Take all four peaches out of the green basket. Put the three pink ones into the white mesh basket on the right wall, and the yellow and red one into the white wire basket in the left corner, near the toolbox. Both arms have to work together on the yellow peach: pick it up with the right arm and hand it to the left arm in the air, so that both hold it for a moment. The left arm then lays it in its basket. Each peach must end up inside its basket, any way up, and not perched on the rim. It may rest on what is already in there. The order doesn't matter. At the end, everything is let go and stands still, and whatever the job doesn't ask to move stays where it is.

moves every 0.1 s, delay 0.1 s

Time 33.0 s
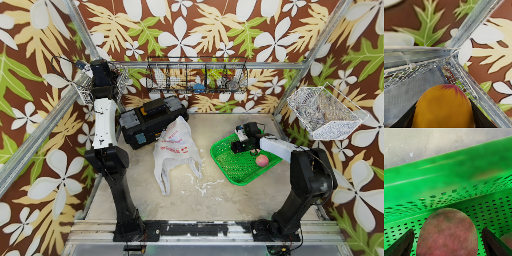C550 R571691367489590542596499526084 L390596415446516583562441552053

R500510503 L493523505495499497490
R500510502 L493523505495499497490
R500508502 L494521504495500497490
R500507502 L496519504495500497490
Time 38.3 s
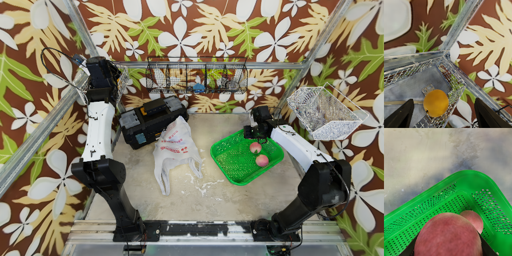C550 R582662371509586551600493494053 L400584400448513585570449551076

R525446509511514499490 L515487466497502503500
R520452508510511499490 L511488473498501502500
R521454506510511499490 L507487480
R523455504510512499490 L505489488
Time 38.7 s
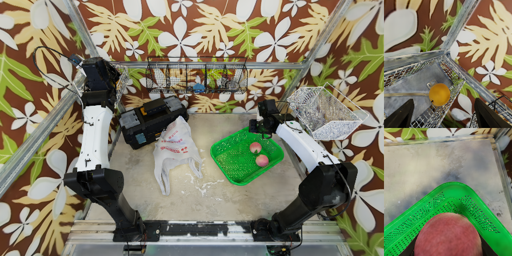C550 R588653374515582555598493484053 L403582392449515585571452551076

R527448507511514499490 L505494492
R521456506510511499490 L505494493
R521457505510511499490 L505493493
R523462503509512499490 L504493493
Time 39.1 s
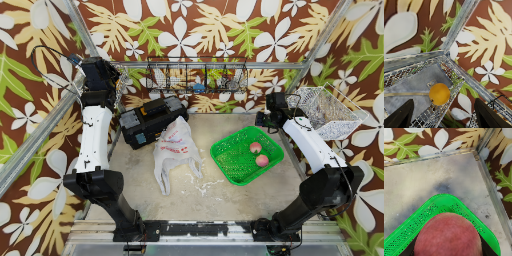C550 R594642377522577559596493474053 L403582392450515585572453551076

R528455505511514498490 L502492493
R523463505510511498490 L500494494
R522465504509511498490 L499497498
R522468503508511499490
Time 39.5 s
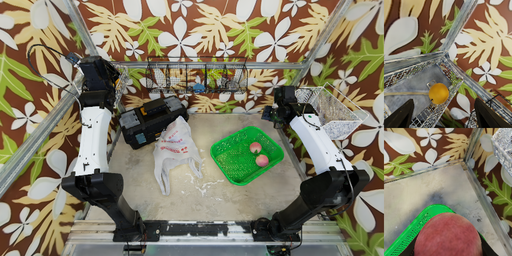C550 R601632378529572563593494464053 L404580390449514585572452551076

R524463505509512499490 L500502502
R523465504509512499490 L500502502
R519471502508510499490 L500502502
R515477500506509499490 L500502502
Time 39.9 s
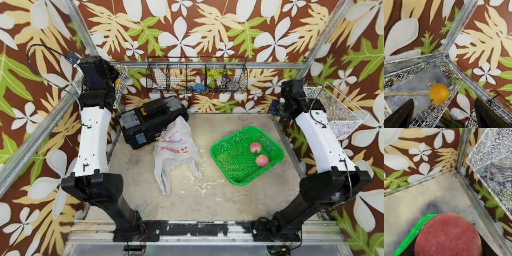C550 R607623379535567565590496456053 L404579389449514585572452551076

R513480499506508499490 L500502502
R511480500506507499490 L500502502
R510482500506506500490 L500502502
R510480501506506500490 L500502502
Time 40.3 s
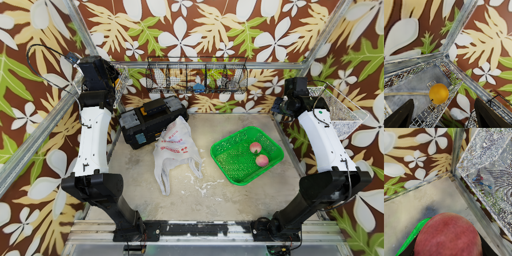C550 R610620379539565565587496451053 L404579389449514585572452551076

R510481501506506500490 L500502502
R509481501506506499490 L500502502
R507484500505505499490 L500502502
R506486500504504500490 L500502502
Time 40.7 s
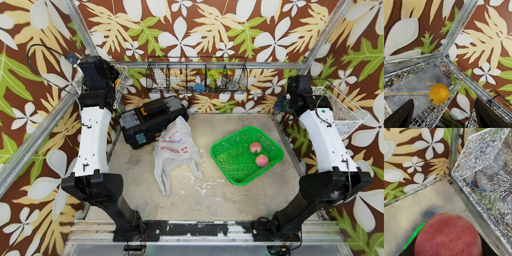C550 R612618379541564565586497449053 L404579389449514585572452551076

R505488500504503500490 L500502502
R504489501504503500490 L500502502
R503490500504503500490 L500502502
R503490501504503500490 L500502502
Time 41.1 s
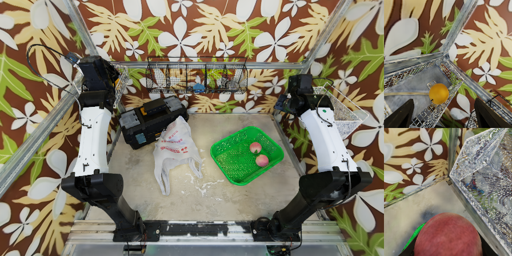C550 R613617379542563565585497448053 L404579390449514585572452551076

R502490501504502500490
R502492501503502500490
R501495501
R500497501
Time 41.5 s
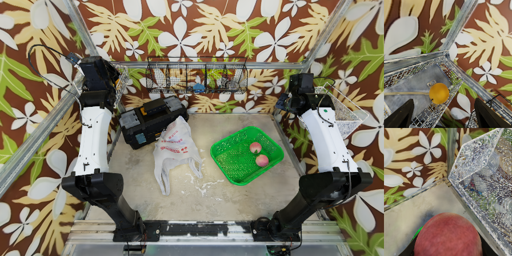C550 R613615379543562566584499446053 L404580390449514585572452551076

hold
R499502501
R499502500
hold
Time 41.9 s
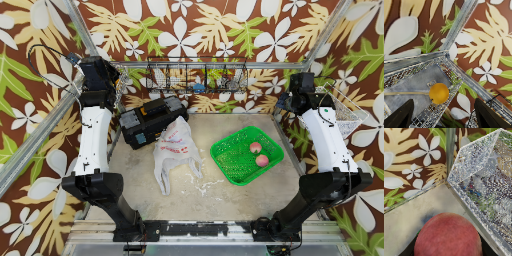C550 R614614380544561566584499445053 L404580390449514585572452551076

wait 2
R510500504500498500490
R519499509500497500490
R530500515500494500490
R535499520500492500490
R524499518500490500490
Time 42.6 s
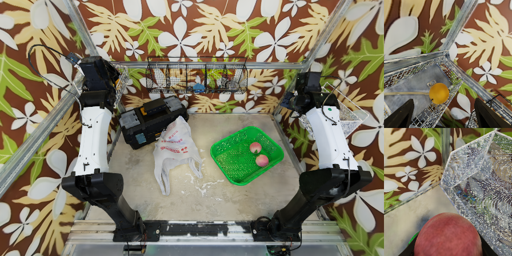C550 R622615381544562565583499444053 L404580390449514585572452551076

R522501519501488500490
R523503519500487500490
R524503520501487501490
R527509522501487501490
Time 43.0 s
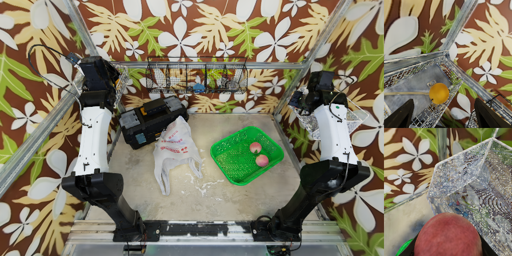C550 R633617386541563567586499449053 L404580390449514585572452551076

R524515520500487501490
R520515520500486501490
R510508517501488500490
R506505515501489500490
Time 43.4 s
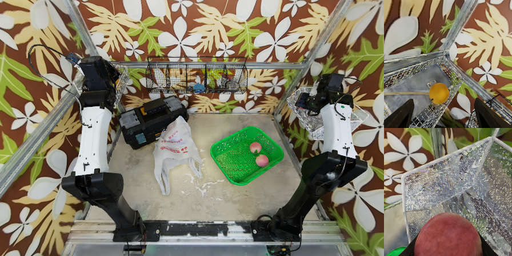C550 R644623390536565567589499454053 L404580390449514585572452551076

R504503513502490500490
R505504512502491500490
R506507510501492500490
R506506509501493500490
